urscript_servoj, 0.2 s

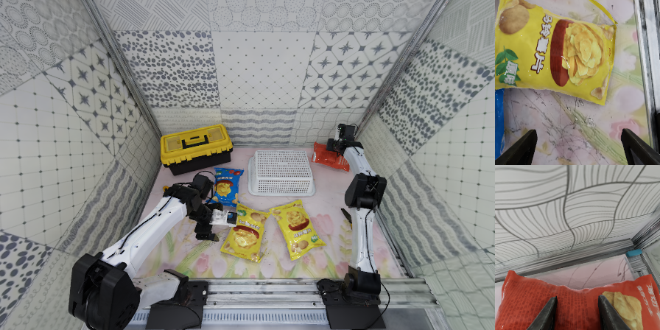R joints -11 156 146 -31 2 2, 683 -433 82, 72 -17 -67, -23 -97 0, 40. L joints -20 75 57 -67 22 78, 196 169 131, -6 -39 -92, -99 15 1, 86. Camera -41 61 799, 63 0 -78, 0 -100 0
servoj([-0.1977, 2.7149, 2.5533, -0.5489, 0.0352, 0.0355]) # right
rq_move(147) # right
servoj([-0.3544, 1.3121, 1.0010, -1.1615, 0.3791, 1.3597]) # left
rq_move(21) # left

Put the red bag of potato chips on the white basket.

servoj([-0.1976, 2.7019, 2.5394, -0.5743, 0.0363, 0.0320]) # right
